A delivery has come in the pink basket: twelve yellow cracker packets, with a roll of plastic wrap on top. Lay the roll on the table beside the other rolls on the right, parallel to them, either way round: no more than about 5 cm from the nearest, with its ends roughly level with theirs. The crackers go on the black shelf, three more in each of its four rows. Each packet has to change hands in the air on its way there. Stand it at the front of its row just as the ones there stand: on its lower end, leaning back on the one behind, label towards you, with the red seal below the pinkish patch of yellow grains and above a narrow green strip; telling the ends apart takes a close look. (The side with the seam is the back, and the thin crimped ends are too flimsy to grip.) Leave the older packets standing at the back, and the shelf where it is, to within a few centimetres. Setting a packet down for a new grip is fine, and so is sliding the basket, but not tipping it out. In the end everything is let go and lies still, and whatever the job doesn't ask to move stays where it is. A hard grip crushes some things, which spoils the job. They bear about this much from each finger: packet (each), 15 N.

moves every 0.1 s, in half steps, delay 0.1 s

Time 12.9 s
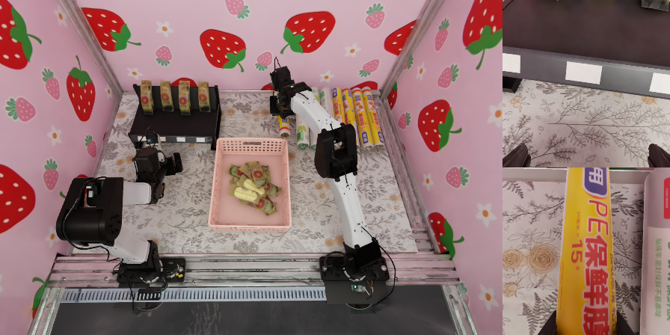C559 R530707440502583556600498500039 L420711391490553584599499512094

R515514522512510498500
R515516520510510499500
R517512520510510499500
R517518520508510499500
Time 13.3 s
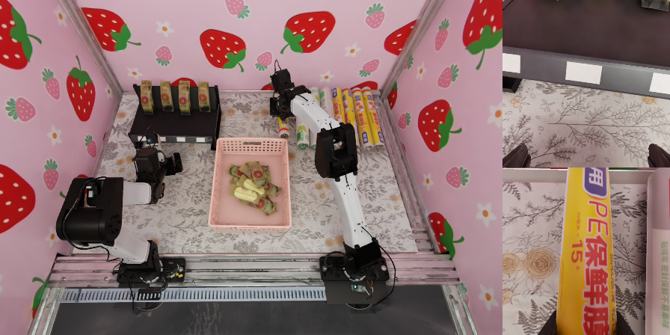C559 R529709441501582557600499500038 L420711391490553584599499512094

R519524518508510497500
R519524518506510497500
R518518516506510497500
R518512516508510497500
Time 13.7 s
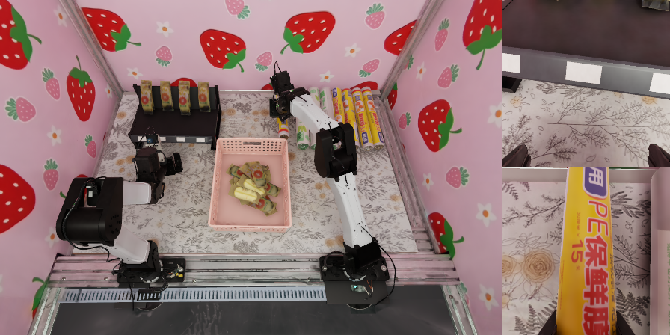C559 R529711441501582557600499500038 L420711391490553584599499512094

R518504516508510499500
R516500516508510499500
R518500514508510499500
R518500514508510499500
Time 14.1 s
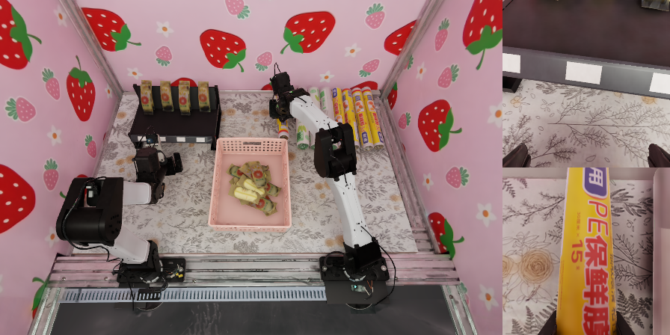C559 R529712442501582557600499499038 L420711391490553584599499512094

R516502512506508499500
R511498509506506499500
R505494507
R500496502
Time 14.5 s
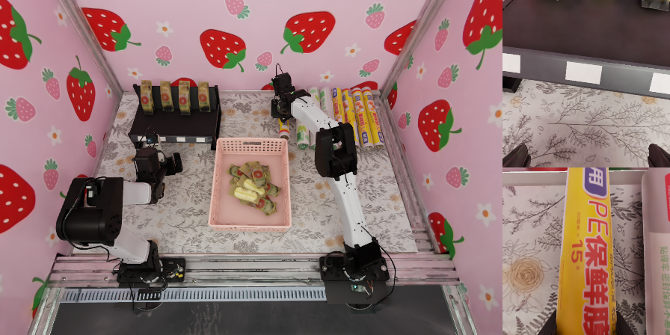C559 R532713443504580560600498495038 L420711391490553584599499512094

R498492500
R496492499
R498492498
R498494498
R498494498
R498492498
R498492498
R498492500
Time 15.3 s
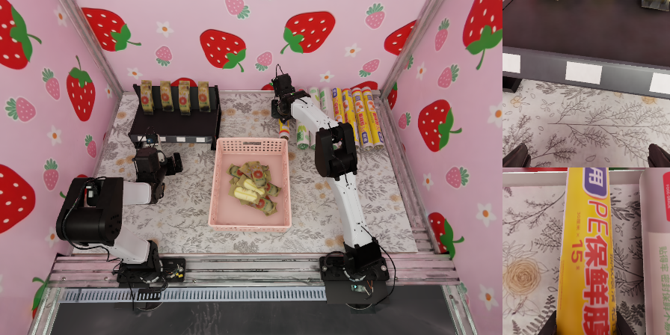C559 R532714443505580560600498495038 L420711391490553584599499512094

R498490500
R498488502
R498488502
R498488502
R498488502
R498490502
R498490502
R502494500
R504500499500502500500
R506504499
R506510497
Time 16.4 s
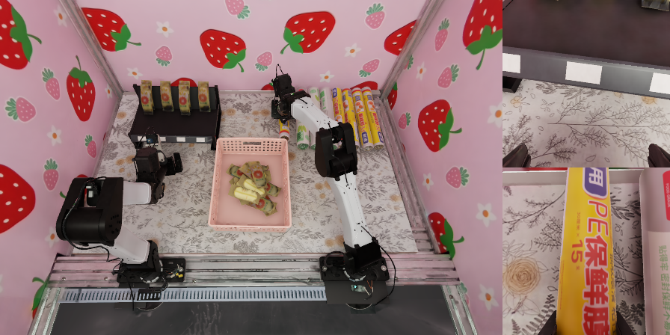C559 R532714443505580560600498495038 L420711391490553584599499512094

R506514497500504500500
R508518497
R510518499
R510518499502506500500
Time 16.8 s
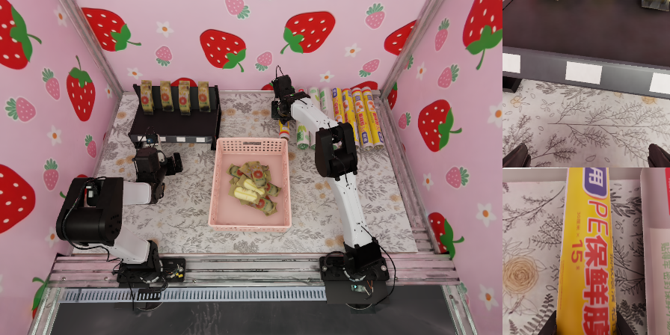C559 R532715443505580559600498495038 L420711391490553584599499512094

R510518499502506500500
R512516500502506500500
R510516501
R510516503
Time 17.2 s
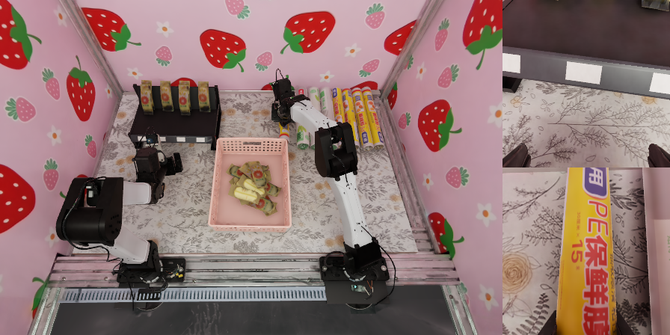C559 R532718442505581559600498494038 L420711391490553584599499512094

R510518501
R510520499
R510524499
R510526497
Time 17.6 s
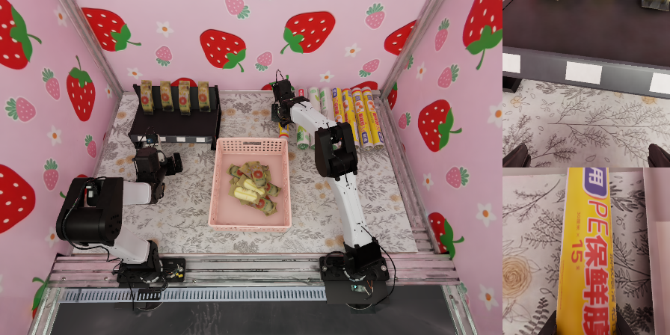C559 R532719443505579561600499494038 L420711391490553584599499512094

R512528496
R511534494
R511540494
R511542492496504499500
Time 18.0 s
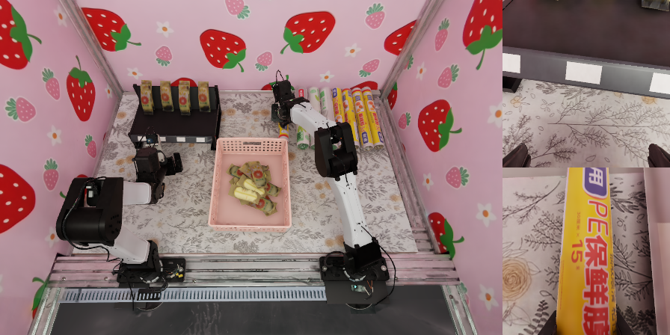C559 R532719443505579562600499493038 L420711391490553584599499512094

R511540490494504499500
R513538490494504497500
R513538488492504497500
R513538488492504497500
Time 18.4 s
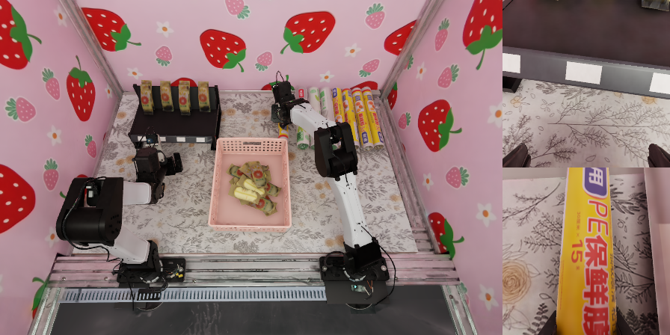C559 R532720444505578562600500493038 L420711391490553584599499512094

R513538488492504497500
R513536490492502497500
R511536489492502497500
R511534489492502497500
R509532489492502497500
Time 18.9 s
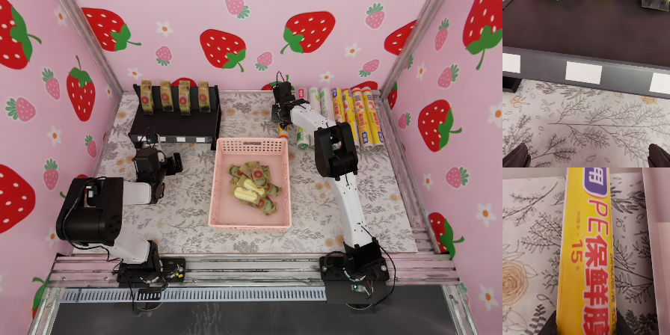C559 R533720444505578562600500492039 L420711391490553584599499512094

R505526491494500497500
R503524492494500497500
R501522492494500499500
R501520494
